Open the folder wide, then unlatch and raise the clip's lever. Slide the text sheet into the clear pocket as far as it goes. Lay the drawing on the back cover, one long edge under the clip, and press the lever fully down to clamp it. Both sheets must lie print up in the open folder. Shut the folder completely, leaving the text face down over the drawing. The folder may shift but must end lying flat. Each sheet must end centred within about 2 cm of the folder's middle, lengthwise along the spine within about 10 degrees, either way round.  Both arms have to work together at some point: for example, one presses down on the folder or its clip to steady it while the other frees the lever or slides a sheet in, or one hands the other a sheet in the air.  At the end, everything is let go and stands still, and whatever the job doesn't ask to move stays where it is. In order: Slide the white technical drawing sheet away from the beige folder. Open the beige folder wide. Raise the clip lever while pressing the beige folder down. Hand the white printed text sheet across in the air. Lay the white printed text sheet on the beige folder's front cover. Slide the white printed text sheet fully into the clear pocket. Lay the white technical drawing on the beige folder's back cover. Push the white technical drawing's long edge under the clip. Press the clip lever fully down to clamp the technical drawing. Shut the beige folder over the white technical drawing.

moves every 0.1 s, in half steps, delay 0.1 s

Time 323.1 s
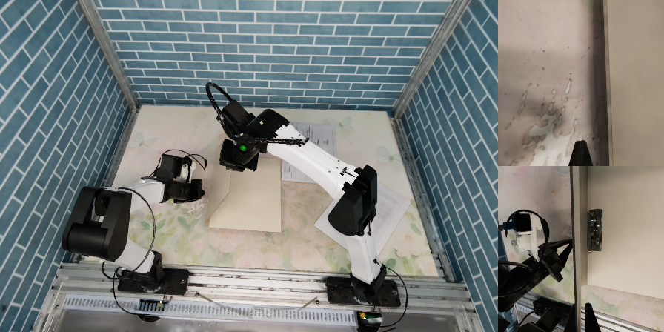C556 R481671370462590521591540493005 L456718374543581539589456492000

R495520518507500489495 L501514492
R497522520507500491495 L499512490
R498522522506500494495 L499512488
R496522522508500493495 L499514488
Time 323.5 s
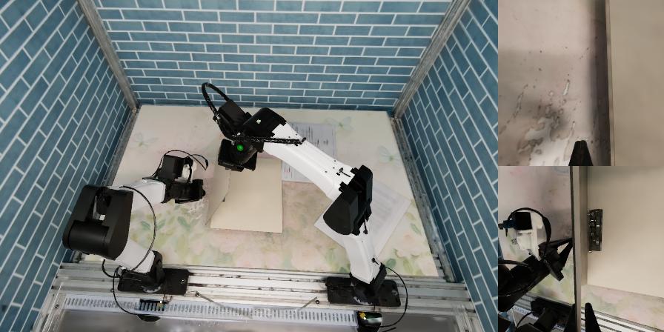C556 R481671370464591521592538493005 L456719374543581540589456493000

R493518521506500496495 L499512490
R495510516506500498495 L500506494
R493500513506498500495
R494496506
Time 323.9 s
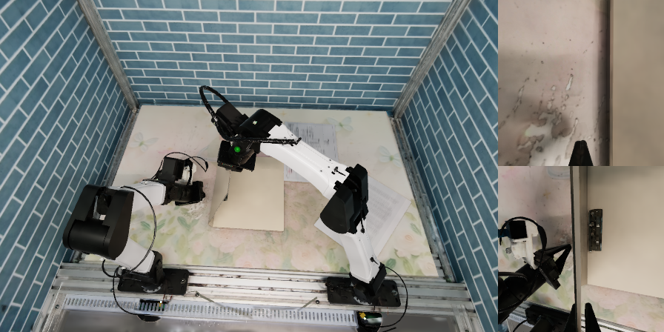C556 R481674372467592522593535493005 L456720373543581539589456494000

R494496504
R496496500
R498498500
hold
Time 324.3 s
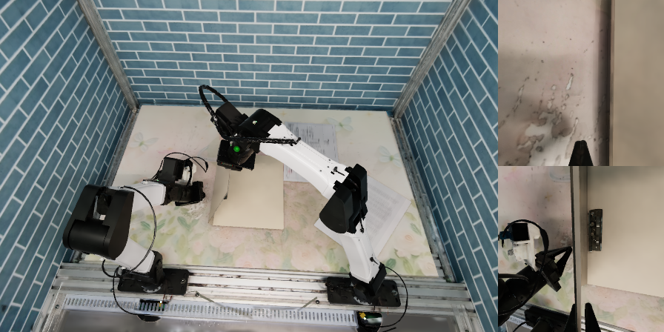C556 R481674373467592523593535494005 L456720373543581539589455494000

hold
hold
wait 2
R492496501500500504514 L512502501
R486494501502502504507 L524504502
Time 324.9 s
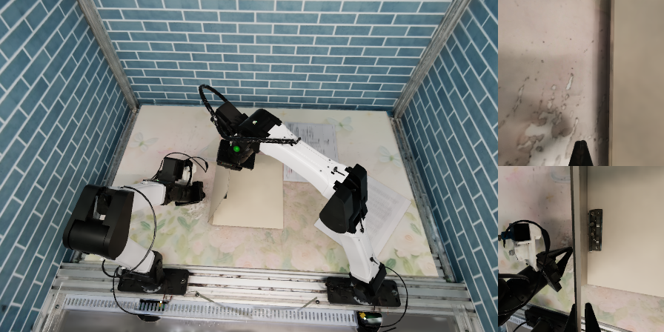C556 R481673373467591524593536494006 L456720373543582539589456494000

R482490501502502506517 L534506504
R482494499500504504509 L537506507
R484500499500504502518 L523500510
R486506499498506502512 L509496513
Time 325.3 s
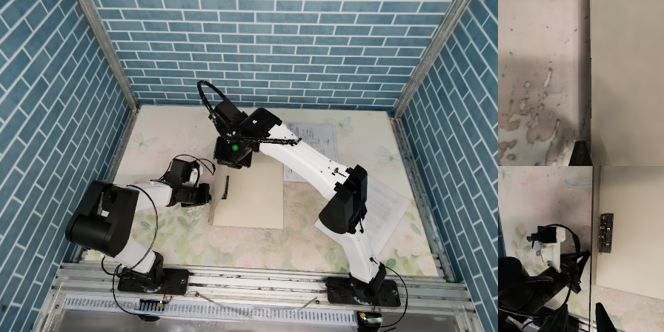C556 R478670374462589527591540496026 L462722371543582537589456493000

R484508499504510504512 L501492516504496500500
R482506499511512507506 L501492514
R482504499519516513506 L501494514
R484488499525520518500 L501492514
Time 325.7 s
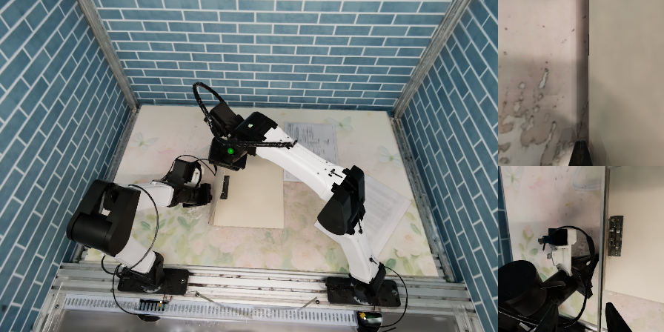C556 R474672374461587530590542496041 L462722372543582537590456494000

R482462507536524522500 L501494512
R477446514540526525500 L503492512
R477452516539528519500 L477476514
R483464517537528513500 L451462511
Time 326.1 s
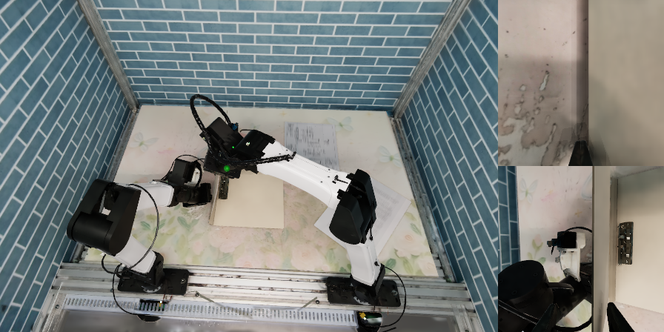C556 R469671372457578546587550497043 L462722373542582538590456494000

R491472517531528508500 L442458506
R497474516530528506500 L448444506500506498514
R499474516532530504500 L462438507498510498508
R503482514528526502500 L474442504496512496505
